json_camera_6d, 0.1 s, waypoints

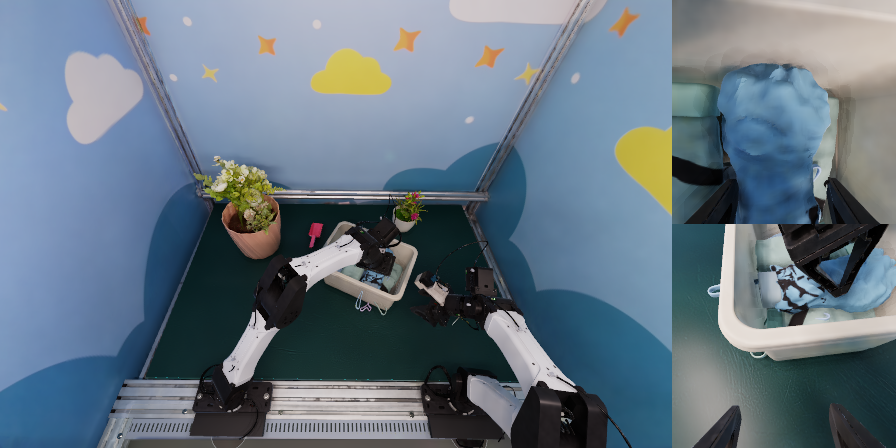R 245 229 814, -65 11 75, 55 -61 57, 60. L 142 139 914, 31 37 87, 89 21 -40, 64. Camera 882, 1 -66 -75
{"right": {"position": [0.245, 0.229, 0.814], "rotation": [-0.527, -0.781, -0.335, 0.550, -0.615, 0.566], "gripper": 0.060}, "left": {"position": [0.142, 0.139, 0.914], "rotation": [0.339, -0.902, 0.267, 0.889, 0.214, -0.404], "gripper": 0.064}}

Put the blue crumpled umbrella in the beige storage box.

{"right": {"position": [0.245, 0.229, 0.814], "rotation": [-0.530, -0.777, -0.339, 0.545, -0.618, 0.566], "gripper": 0.060}, "left": {"position": [0.113, 0.113, 0.871], "rotation": [0.351, -0.890, 0.291, 0.912, 0.253, -0.324], "gripper": 0.065}}
